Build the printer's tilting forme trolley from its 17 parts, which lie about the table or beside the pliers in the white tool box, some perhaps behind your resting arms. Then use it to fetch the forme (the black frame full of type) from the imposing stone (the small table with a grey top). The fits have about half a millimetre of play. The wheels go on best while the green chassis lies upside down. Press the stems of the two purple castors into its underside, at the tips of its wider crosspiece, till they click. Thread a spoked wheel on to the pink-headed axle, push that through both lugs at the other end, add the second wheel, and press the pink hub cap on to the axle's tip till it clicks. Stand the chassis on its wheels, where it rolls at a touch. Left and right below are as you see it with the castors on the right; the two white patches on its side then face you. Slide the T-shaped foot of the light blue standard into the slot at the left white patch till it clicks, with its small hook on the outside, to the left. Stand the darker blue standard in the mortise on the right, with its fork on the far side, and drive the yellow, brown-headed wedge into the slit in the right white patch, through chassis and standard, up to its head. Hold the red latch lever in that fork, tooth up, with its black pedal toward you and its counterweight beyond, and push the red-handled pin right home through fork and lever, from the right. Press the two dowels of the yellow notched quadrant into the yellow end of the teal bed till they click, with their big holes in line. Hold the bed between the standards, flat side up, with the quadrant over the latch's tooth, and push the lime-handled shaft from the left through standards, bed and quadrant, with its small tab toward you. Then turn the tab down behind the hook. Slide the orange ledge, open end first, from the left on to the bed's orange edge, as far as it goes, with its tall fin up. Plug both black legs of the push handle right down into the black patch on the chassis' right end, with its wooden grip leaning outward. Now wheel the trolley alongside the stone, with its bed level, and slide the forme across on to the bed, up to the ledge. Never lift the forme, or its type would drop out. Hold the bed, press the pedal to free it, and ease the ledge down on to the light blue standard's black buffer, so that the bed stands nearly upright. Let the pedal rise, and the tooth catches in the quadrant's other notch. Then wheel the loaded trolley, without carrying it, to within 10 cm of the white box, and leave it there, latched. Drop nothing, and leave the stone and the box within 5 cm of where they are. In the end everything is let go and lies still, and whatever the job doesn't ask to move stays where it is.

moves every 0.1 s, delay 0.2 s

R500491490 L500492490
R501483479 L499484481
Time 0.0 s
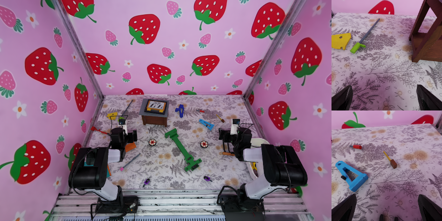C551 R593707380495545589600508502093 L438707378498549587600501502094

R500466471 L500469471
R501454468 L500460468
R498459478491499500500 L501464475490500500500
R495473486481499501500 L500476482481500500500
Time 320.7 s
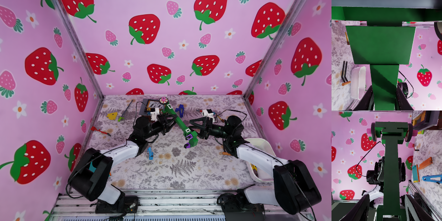C551 R527655354404498527498600502054 L512657366586503551503400500028

R502508494
R502508494
R502508494
R501506495
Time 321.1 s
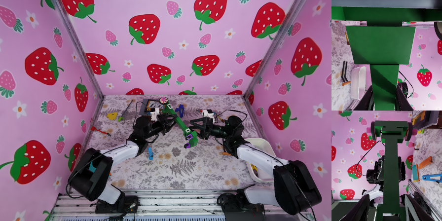C551 R527655353404498527498600501054 L512657366586503551503400500028

R501503497
hold
hold
hold
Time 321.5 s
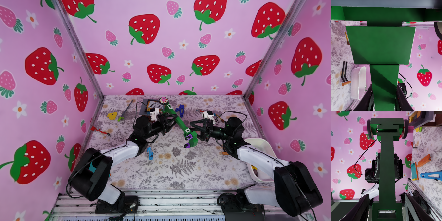C551 R527657352404499526499600500054 L512657366586503551503400500028

hold
R497500502
R494500503
R492500504
R491500506
R488500507
R490499508
R490496510
R490493511503502500500
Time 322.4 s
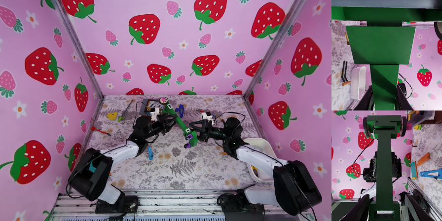C551 R526658351403500525499600498054 L512657366586503551503400500028

R488492512503502500500
R488493512503502500500
R489495512
R488497511
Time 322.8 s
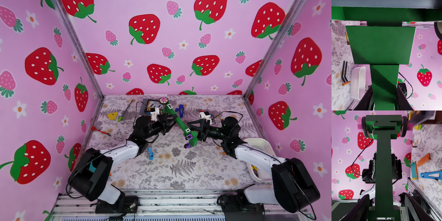C551 R524658352403500525499600499054 L512657366586503551503400500028

R488496511
R487495510
R487495511
R488495510
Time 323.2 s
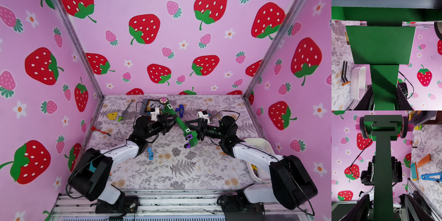C551 R521658353403500525500600498054 L512657366586503551503400500028

R488495510
R488495510502502501500
R487494510502502501500
R486494510502502501500
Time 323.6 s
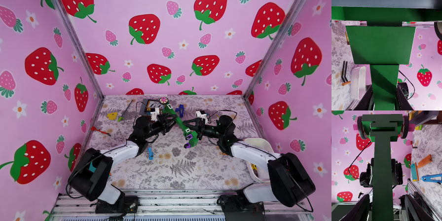C551 R519658354403501525500600498054 L512657366586503551503400500028

R487493510503502501500
R490492509503502502500
R492493508503501502500
R493493507503501502500
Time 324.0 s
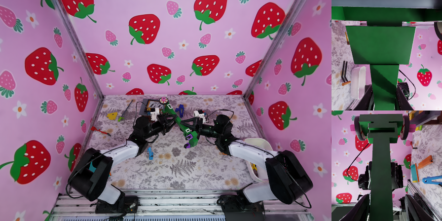C551 R516659355403501526501600498054 L512657366586503551503400500028

R494493506502501501500
R494492506
R494492506
R495495505
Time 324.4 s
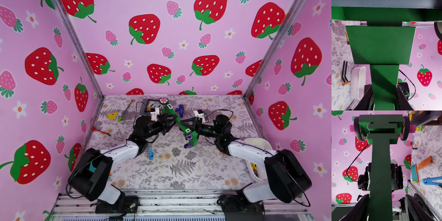C551 R516659356403501526500600498054 L512657366586503551503400500028

R498499504
R499500502
hold
hold
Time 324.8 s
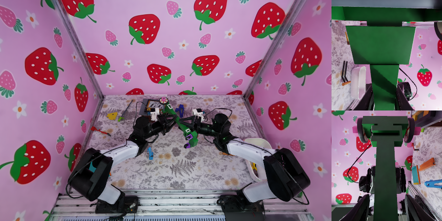C551 R515657357403500526500600499054 L512657366586503551503400500028

hold
R500499500501500501460
R500500500500500501460
R500500500500500500465
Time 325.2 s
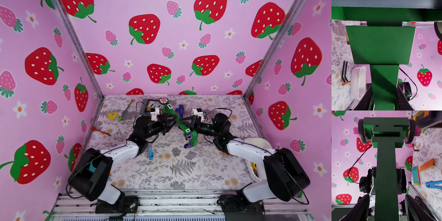C551 R514657357404500527500600500035 L512657366586503551503400500028

R500500499500500500473
R500500499500500500473
R500500499500500500473
L500500500500500500525
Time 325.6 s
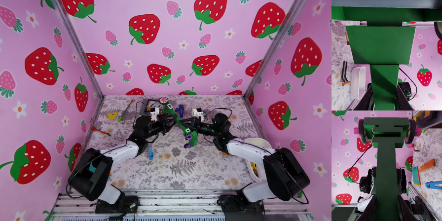C551 R514657357404500527500600500028 L512657366586503551503400500028

L500500500500500500525
L500500500500500500522
R501495499 L500505500
R501495499 L500505500
R501495499 L500505501
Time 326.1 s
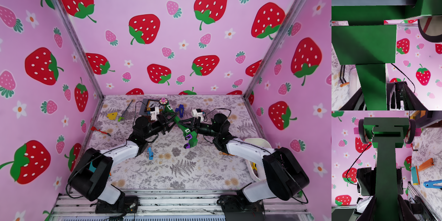C551 R514658357404501527501600498028 L512656366586501551502400498052

R501495499 L492505496
R501495499 L486505492
R501495499 L483506489
R501495499 L486506491
R502496500 L488507492
R502497500 L489507493498501502500
R502496500 L489509492497501502500
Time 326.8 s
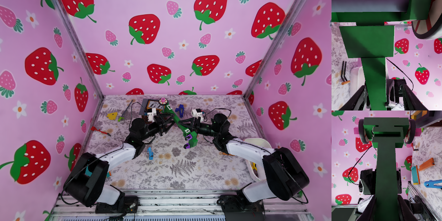C551 R514658357403501526500600499028 L508655363586501551502400498052

R501495500 L490513492496501502500
R501494500 L492518493494502503500
R500494500 L491520493494501503500
R500494500 L492518494494501503500
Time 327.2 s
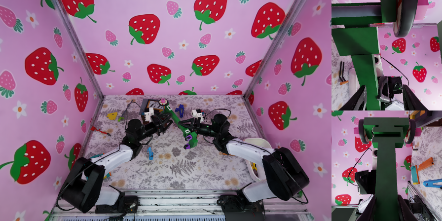C551 R514659357403501526501600498028 L505652362586498552501400495052

R500494500 L495519494494501503500
R501494500 L497519496494502503500
R500495500 L498520498493501503500
R500496500 L498520498493501503500
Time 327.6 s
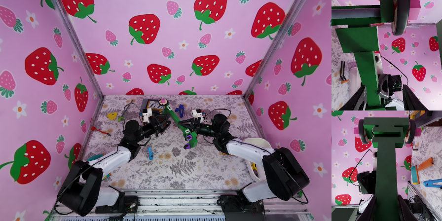C551 R514659357403501526501600498028 L503652360586498552501400494052

R500497501 L499520498493501503500
R500498501 L499520498493501503500
R500498501 L499518499494501503500
R499498501 L499512500496500502500
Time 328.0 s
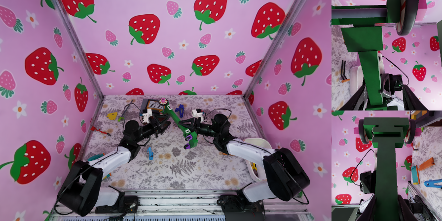C551 R514658357403501526500600499028 L503653360586499551501400496052

R500498501 L500507500
R500498501 L500504500
R500498501 L500502501
hold
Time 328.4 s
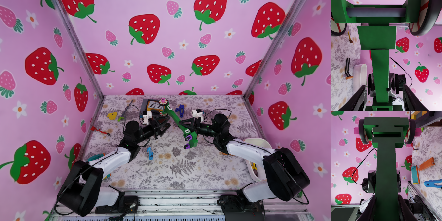C551 R514658357403501526500600499028 L503657360586503551503400500052

hold
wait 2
R509492496504501497490 L496507504503500507513
R519485492508501493490 L492514507507499514513
R529480485513502489490 L488519509510499520507
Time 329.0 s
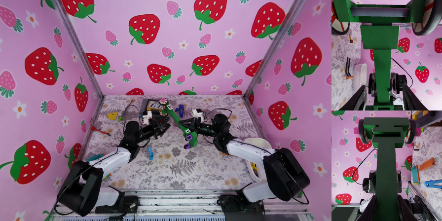C551 R514658356404500526500600499028 L503657360586503551504400500055

R534480479516501486490 L488519508512500523500
R522493481511499488490 L492509505511501517500
R514512484508497485490 L492507503512503518500
R510528489506497483490 L489507503512504519500
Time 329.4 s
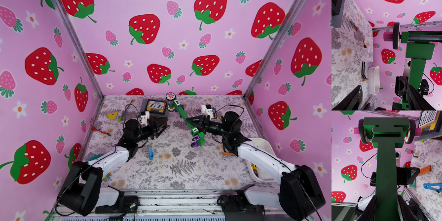C551 R524647354405501532506599516028 L499665362583515553521402496065

R511537491507497480490 L486508503514505522500
R513533491510497480490 L484509501515506523500
R512530492513496481490 L484510497515509524500
R510529493515494481490 L483511495514510524500
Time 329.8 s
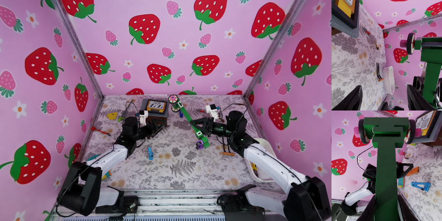C551 R528650351406510533520594527028 L495671364580527553539409487065

R508532495515493481490 L483510493514512524500
R507534496515493481490 L483510490514513524500
R506536496514492481490 L483509487513515523500
R506539497513492481490 L482508486513516523500
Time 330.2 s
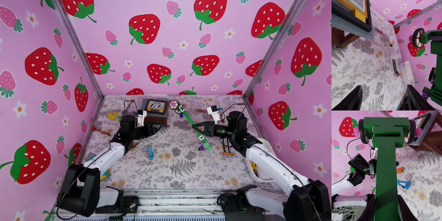C551 R532657351408521534536582545028 L488678363575542551560424474065

R507541497511491481490 L482507483513518521500
R508542496510490481490 L482506481512519521500
R508542494510489481490 L483504477512521519500
R508540492509487481490 L483502475512522518500
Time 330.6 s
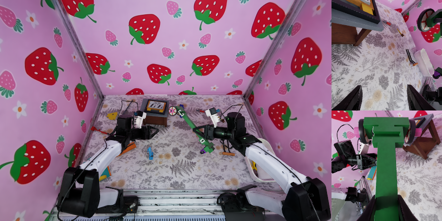C551 R534664352411529534545568558028 L482683360571552546570440461065

R507539490509486482490 L484500472512523516500
R507538488508485482490 L485499469511524515500
R508539485507484483490 L487496467511526513500
R508539483506483484490 L488494465511527512500
